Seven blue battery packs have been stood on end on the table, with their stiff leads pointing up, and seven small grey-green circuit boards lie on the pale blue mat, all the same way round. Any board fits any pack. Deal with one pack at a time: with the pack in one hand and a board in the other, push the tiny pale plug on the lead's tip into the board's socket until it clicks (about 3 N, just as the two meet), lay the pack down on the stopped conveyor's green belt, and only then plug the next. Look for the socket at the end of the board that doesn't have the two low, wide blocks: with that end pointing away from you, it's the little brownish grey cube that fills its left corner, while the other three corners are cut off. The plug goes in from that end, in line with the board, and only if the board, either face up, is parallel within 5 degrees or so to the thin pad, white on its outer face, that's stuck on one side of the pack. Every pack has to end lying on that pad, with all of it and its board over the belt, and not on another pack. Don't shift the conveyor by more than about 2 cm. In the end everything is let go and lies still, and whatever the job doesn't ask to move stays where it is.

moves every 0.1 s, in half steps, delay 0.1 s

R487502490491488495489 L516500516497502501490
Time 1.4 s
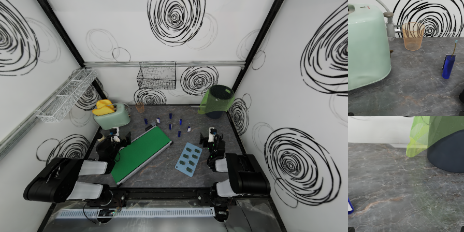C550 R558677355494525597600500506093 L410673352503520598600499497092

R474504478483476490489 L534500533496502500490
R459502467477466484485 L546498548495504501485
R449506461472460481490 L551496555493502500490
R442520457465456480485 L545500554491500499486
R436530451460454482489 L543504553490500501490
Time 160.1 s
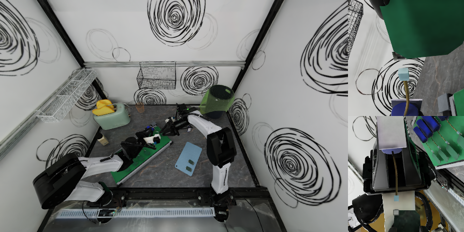C550 R479649336412532466542586472023 L462657351539512591533591475019

R479558541510502487490 L571390465530538471490
R478564547512504486490 L581380456534544469490
R480562544512504486490 L581380456534544469490
R483558538514504487490 L584378454535546467490
R484558539517504487490 L584376454537546468490
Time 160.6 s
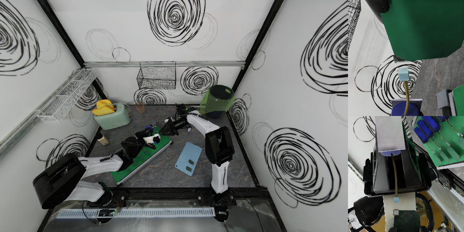C550 R478650337412531465542585469023 L461658351537513592532591474019

R484558539517502487490 L584376454537546468490
R484556539519502488490 L584376454537546468490
R484556539519502488490 L584376454537546468490
R485556538519502488490 L586376455537546468490
R488556537520502486490 L583378456535544467490
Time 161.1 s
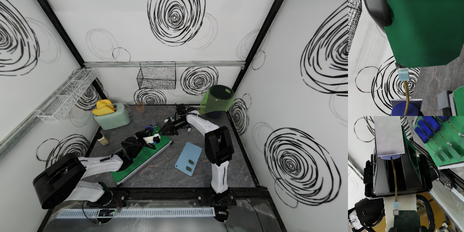C550 R478650337411530465542585468023 L461658351537512592532591474019

R486556536520502486490 L583378456535544467490
R488556537520502486490 L583378456536544470490
R486556536520502486490 L583378456536544470490
R486558536518502485490 L583378456536544470490
R488558537518502485490 L583378456536544470490
R500500500500500500490 L500500500500500500490
hold
L504498498
R499504502 L505496499
R499504502 L505496499
R499504502 L505496499
R499504502 L505496499
R499504502 L505496499
R499504502 L505496499
R499504502501500498515 L505496499
R499504502501500498515 L505496499
R499504502501500498514 L505496499
R499498497 L497496501
R499494495494498503500 L490496506
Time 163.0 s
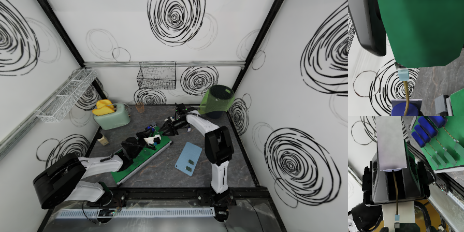C550 R478651338412533466543585471036 L463658350540513591532591473019

R500494493494498503500 L490496506503494499490
R507494504495498504500 L484498500494496506490
R514490515 L478500494488498514490
R524490526498504499500 L473508487476500525490
R531492530498510492500 L470520485468502535490
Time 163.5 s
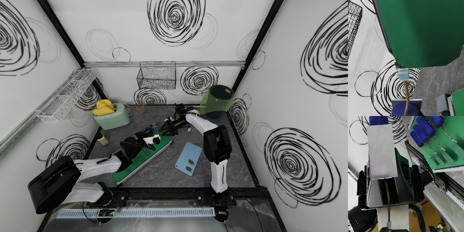C550 R478652339413533465544585471037 L463656349541513590532591473019

R541500533499520478500 L469542487459504543490
R544508537502526469500 L465564485451506548490
R545514538504530461500 L463582481448506551490
R550510538506534457500 L460588477447506552490
R552510537508536454500 L459588474448508551490
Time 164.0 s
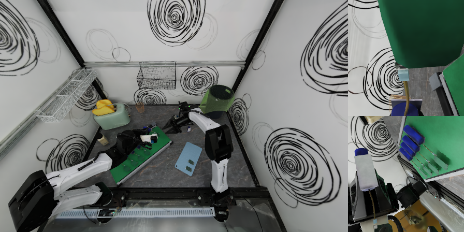C550 R484656345415546473553577464037 L457656348537537585512589456019

R554514538508538454500 L457582475449508549490
R556520539506538453505 L457580478450508547490
R557524537506538453505 L460584477450508547490
R559524538507540451500 L461584475449508549490
R561522538509540452500 L462580474449508549490
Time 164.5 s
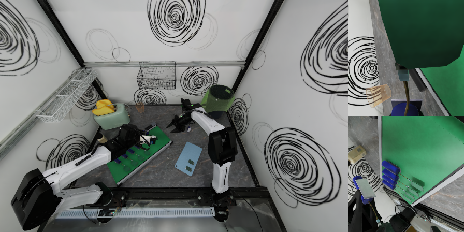C550 R492661351428568489565561455041 L452665346527564572489576436019

R560520537511540453500 L463572476450508547490
R560520537511540453500 L460568477450508547490
R560520537511540453500 L457564478449506549490
R558518536511538453500 L457562475450506550490
R554518534512538451500 L458558473450506550490
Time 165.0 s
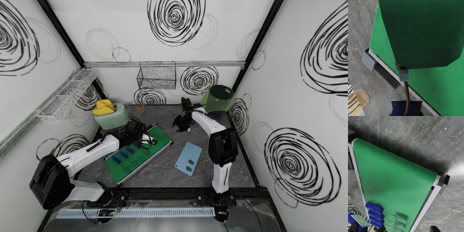C550 R501668357450586504569543442041 L450674346514584553470554422019

R552516534512538451500 L455556470449506552490
R551516536512538451505 L456550468448506551490
R550518538510540450505 L457546466447506552490
R552526534508540449500 L459542463447506552490
R552528530507542448500 L458538460446506554490
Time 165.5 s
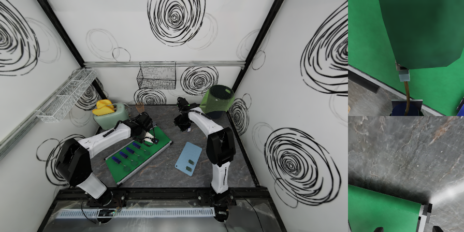C550 R508672362476596516568528432045 L447679348494594533458528413019

R551524527507542448500 L459534455456506544490
R551518527507542448500 L460528454466506531490
R549514523508540449500 L461520452473504523490
R549512519508540447500 L467516460477502519490
R543504509507532460500 L470516464481502517490
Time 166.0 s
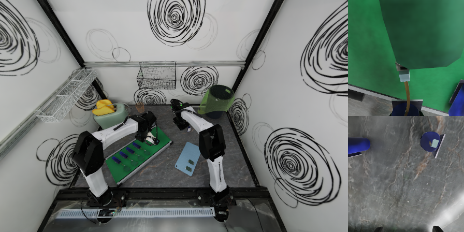C550 R512678368507598520558512420045 L446683347482596521454511412019

R542502508507532460500 L472516468481502517490
R544500504507530460500 L474516469482502515490
R537498508506528462500 L476516470483502513490
R537502503505528459500 L482512476487500511490
R537502500504530454500 L487508483491500508490
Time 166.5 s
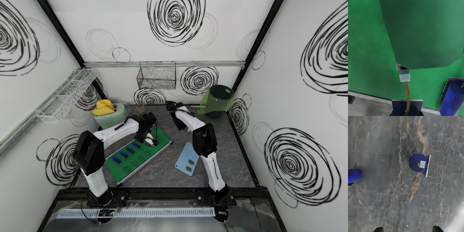C550 R515680370526594520548505412045 L444683345478596518453506412019

R536496498504526461500 L491504488493500505490
R537496496504518470500 L497502494
R540492491501512478500
R534488497503508483500
R529490498502506485500 L502498504
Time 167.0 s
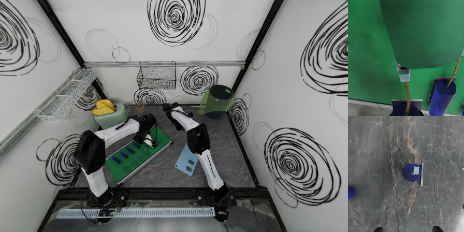C550 R517682371542589517538500408045 L442685343474596513453499412019

R526490499501506487500 L502498504
R526490499503506488500 L502498504
R525492501503504488500 L502498504
R526492499503504488500 L503498502
R523494497502504489500
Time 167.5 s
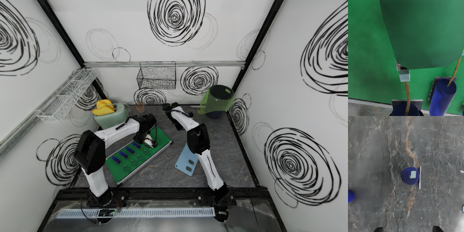C550 R517682371543589517538500407045 L442684343474596513453499412019

R516496496500502493500
R509498496
R505498499
hold
hold
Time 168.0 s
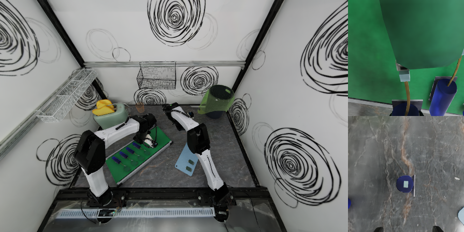C550 R519681371547586517537498407045 L442684343475596513453499412019

hold
L501516503
L501532503
L499542502
L496550495
L496544495
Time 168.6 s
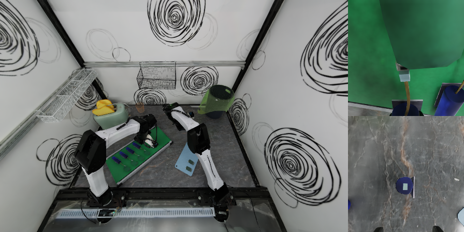C550 R520681371548586517536498407045 L442687344475596514453501412019

L498534496
L498522496500500500514
L497516494499500502512
L495514493499500502511
L494514490
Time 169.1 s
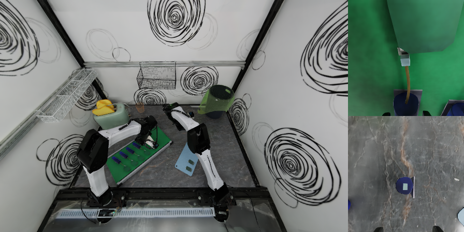C550 R520681371548586517536498407045 L443691344476596515453502412030

L494514490
L493512489
R514516508 L495478493
R527530518499502502500 L496444495
R535538523 L498416496
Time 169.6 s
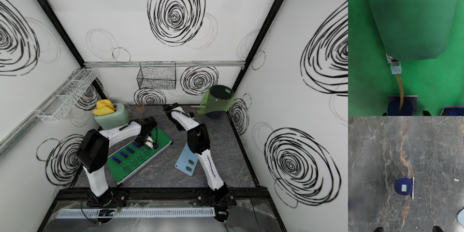C550 R521683371548586516536496407045 L442692343475596514453500412030

R531530530506504506500 L500402500
R523528525506502506500 L499404495
R504512521508500507500 L494426490
R499504518508498507500 L492438486
R498502515508498507500 L491444488
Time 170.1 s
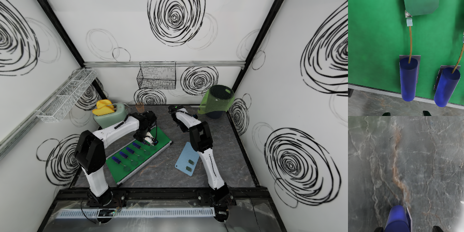C550 R528691373549586513533495406045 L443680344475596514453501412030

R502504513506498506500 L493442492
R504498514506500506500 L497442494
R502492517508500507500 L497448494
R499490513508498507500 L497454494
R498492511506498506500 L497456494
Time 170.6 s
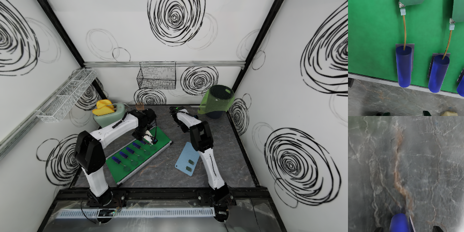C550 R530693374549586513533495406045 L442675344474596512453499412030

R497490510506498506500 L499454495
R497488512506500506500 L498452496
R496488511507500504500 L498456496
R497488510507500504500 L498462496
R495488509506498506500 L497468494
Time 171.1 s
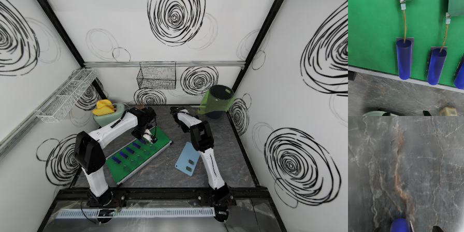C550 R531695375549586513533495406045 L442671344474596512453498412030

R495488509504498505500 L498470496
R495484509506500506500 L499470497
R494482510507500504500 L499470497
R495482509507500504500 L499474497
R495486509505500503500 L498482499
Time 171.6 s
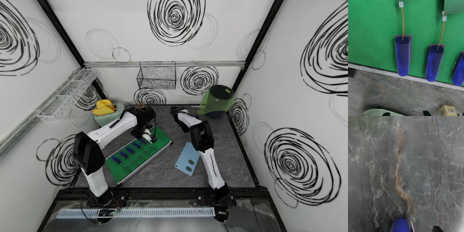C550 R531695375548586513534496406045 L442670343474596512453499412030

R495492504 L498494499
R496498502
L502504501
L502504501
L500504500
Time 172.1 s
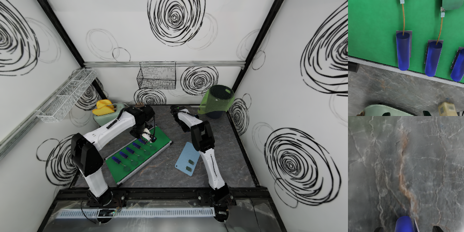C550 R530693376547587516534498406045 L442667343475596514453501412030

L501504503
L502504501
L502504501
L502504501
L501504503
R501504498 L500504500
R501504498498500499460 L500504500
R501504498498500499460 L500504500
R501504498498500499476 L500504500
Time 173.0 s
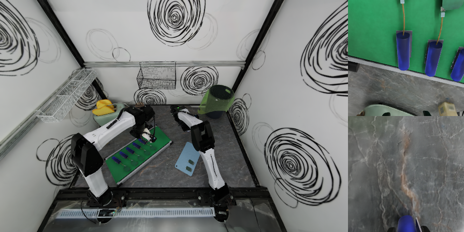C550 R530693376547587516534499406022 L442667343475596514453501412030

R501504498498500499480 L500504500
R501504498498500499480 L500504500
R501504498498500499480 L500504500
R501502498 L500504500
R501498498 L500504500
R501494498500482500490 L500504500
R500494500500466500490
